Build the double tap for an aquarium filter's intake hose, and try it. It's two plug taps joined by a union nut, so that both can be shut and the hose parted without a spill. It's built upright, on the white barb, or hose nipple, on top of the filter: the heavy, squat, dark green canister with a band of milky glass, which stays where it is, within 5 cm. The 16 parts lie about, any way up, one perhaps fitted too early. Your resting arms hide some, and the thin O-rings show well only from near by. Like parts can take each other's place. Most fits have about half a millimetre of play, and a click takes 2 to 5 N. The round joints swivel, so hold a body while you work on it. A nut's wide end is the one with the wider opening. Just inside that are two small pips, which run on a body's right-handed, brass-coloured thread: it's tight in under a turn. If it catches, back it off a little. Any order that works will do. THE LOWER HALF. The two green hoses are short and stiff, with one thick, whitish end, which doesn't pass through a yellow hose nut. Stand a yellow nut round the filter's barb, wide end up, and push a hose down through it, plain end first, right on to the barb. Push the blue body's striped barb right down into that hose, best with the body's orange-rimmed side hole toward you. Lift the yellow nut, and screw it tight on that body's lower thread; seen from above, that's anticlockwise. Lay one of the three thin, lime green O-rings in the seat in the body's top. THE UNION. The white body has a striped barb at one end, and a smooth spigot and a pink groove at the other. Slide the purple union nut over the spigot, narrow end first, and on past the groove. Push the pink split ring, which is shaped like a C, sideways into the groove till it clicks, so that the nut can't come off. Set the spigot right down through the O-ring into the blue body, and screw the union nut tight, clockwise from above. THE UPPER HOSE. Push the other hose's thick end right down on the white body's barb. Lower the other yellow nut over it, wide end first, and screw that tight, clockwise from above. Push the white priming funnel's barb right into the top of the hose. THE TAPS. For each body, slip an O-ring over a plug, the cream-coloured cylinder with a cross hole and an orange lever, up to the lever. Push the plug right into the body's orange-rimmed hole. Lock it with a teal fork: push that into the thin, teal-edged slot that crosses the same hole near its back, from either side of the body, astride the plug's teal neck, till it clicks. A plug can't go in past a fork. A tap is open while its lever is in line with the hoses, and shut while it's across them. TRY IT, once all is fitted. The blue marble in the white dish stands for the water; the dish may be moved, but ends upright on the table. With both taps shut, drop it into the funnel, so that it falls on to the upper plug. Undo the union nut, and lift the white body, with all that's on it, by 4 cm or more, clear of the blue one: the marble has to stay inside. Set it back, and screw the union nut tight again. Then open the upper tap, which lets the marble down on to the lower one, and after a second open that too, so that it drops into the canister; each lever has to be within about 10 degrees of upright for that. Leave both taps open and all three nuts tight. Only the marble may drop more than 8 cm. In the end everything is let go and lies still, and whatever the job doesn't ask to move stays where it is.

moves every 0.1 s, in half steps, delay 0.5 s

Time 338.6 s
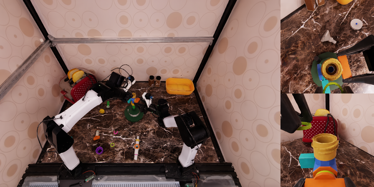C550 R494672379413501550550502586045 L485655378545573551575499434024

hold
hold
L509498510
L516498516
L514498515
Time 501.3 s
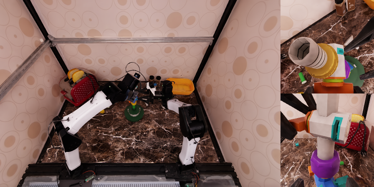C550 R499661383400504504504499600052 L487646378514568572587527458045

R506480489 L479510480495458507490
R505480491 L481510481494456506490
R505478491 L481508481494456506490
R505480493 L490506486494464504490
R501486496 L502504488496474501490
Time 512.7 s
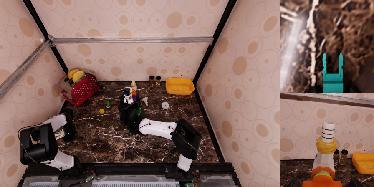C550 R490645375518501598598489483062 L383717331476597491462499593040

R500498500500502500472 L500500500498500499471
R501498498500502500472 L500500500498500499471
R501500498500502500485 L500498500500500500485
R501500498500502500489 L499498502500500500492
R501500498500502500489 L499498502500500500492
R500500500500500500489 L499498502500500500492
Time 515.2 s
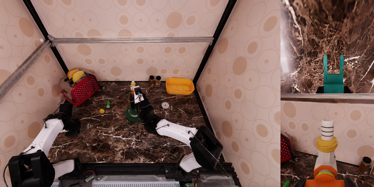C550 R492646377464502593593497536045 L405696338503597524494476597020

R492506474497440503490 L589432537545540469490
R494506475497440501490 L587428537545540467490
R491506476497440501490 L587426537545540467490
R489504477497440501490 L587424537547540468490
R488506479497442501490 L587420535548540466490
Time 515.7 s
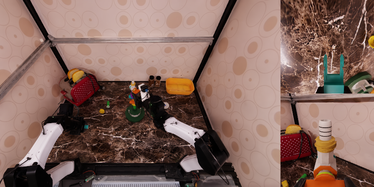C550 R493645377439502580580501561045 L417690340523591535508462592020

R491506478498442499490 L588418533550540467490
R493508478498442499490 L587416530550540467490
R495508479496442499490 L588416527550542467490
R498508482496444499490 L587418524550542467490
R499508485496446499490 L587420524549542464490
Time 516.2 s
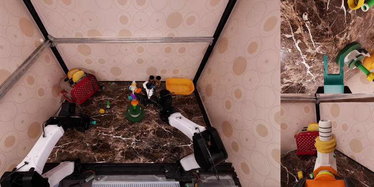C550 R496646378419502558558502581045 L430682345545578543519444581020

R501506492499458497490 L586424521546544465490
R501506498501470498490 L584422519546544465490
R502506494498482499490 L586418515548544466490
R502506494498490499490 L585414513549544464490
R502506494 L581414509549544464490
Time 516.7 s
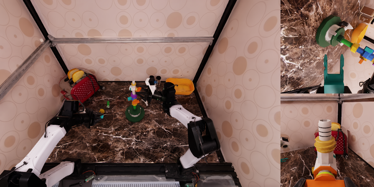C550 R496646380405501532532504595045 L444671350566559547523425562020

R502504494 L578414506549544464490
R501504496 L577412504549544464490
R501504496 L578408500550544465490
R501504496 L577406499550546465490
R501504498 L573400496553546463490
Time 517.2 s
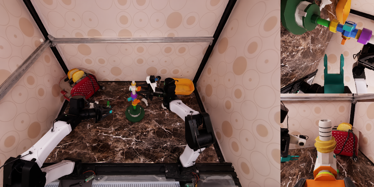C550 R496646381402501519519503598045 L458663354583539539522412542020

R501504498 L551406493547536470490
R500504500 L545414492543532473490
R500504500 L543424492538530477490
R500504500 L542436494533528480490
R500504500 L530446498527522484490
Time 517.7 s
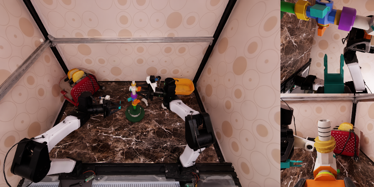C550 R496646380401501517517503598045 L474657358596517523512403522020

R500504500 L517450500524516487490
R500504500 L511452504523512489490
R500504500 L508456503522510491490
L508462503520510492490
R500504500 L508464503518510491490
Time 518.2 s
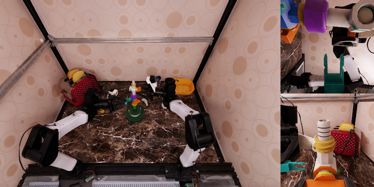C550 R496646380401501517517503599045 L481652361599507513505401511020

L508464503518510491490
L506466500517510493490
L505464493517510493490
L504462489517510493490
L503466486517508493490
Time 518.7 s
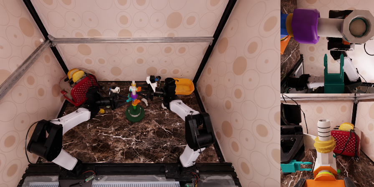C550 R496646380401501517517503599045 L483650365599504512503400508020

L503468486517508493490
L503468486517508493490
L503468486517508493490
L500470487515508495490
L501476492512506496490
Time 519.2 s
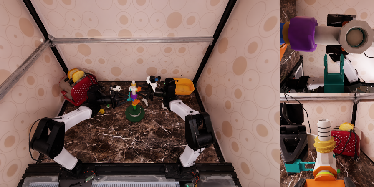C550 R496646380401501517517503599045 L484650367599504511503400507020

L500482494508504496490
L499490496
L499496497
hold
hold
hold
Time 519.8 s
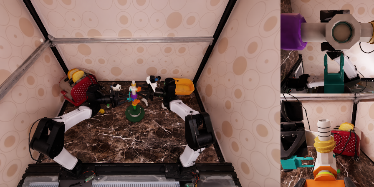C550 R496646380401501517517503599045 L484647366600501508501400502020

R496502501
R490502503500502500490
R488502504
R489502507
R485502505
R482502504502500501490
R483502505
R488502504
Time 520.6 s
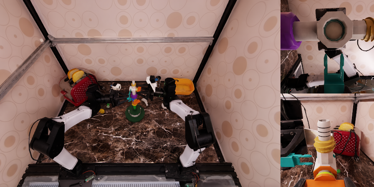C550 R496646380401501517517503598045 L484646365600500507500400500020

R496502505
R503502503
R505502504
R508502503
R508502501
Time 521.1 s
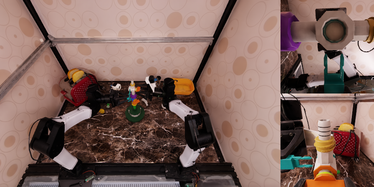C550 R495646380402501517517503598045 L484646365600500507500400500020

R506502500
R504502499
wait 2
R496502501 L498502499
R489502502500500500490 L496502499
R486502504 L494500498
R485502505 L492500499
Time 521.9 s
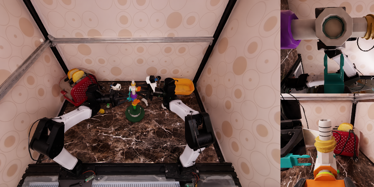C550 R496646381402501518518503598045 L484646365600500507500400500020

R483502505 L490500503
R481502506 L488500504
R483502507 L490500505
R485502507 L490500503
R485502505 L493500502
R485502505 L496500501
R488502504500498500490 L496500501
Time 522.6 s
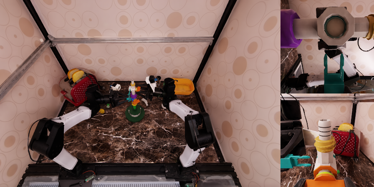C550 R495646380402501518518503598045 L483646365600500508500400501020

R492502506
R494502504
R498502506
R498502506
R498502506
R496502505
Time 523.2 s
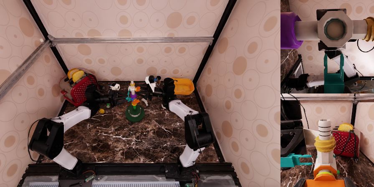C550 R495646380402501518518502598045 L482646365600500508500400501020

R496502505
R496502505
R496502505
R496502505
R498502506
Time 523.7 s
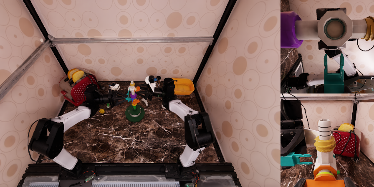C550 R495646380401501517517502599045 L482646365600500507500400501020

R498502506
R496502505
R497502503
R499502504
R497502503
R492502506
R487502506498504499490
R488502504482504502490
R486502504464504506490
R486502504455502508490
R487502502452502509490
R487502502482502502490
R487502500510502497490
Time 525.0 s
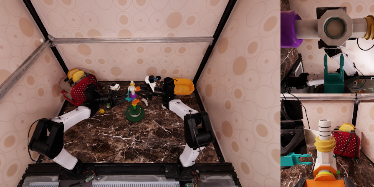C550 R495645381401501516516502599045 L482646365600500507500400501020

R487502500532502494490
R487502500545502492490
R487502500548502491490
R487502502546502491490
R487502502522502497490
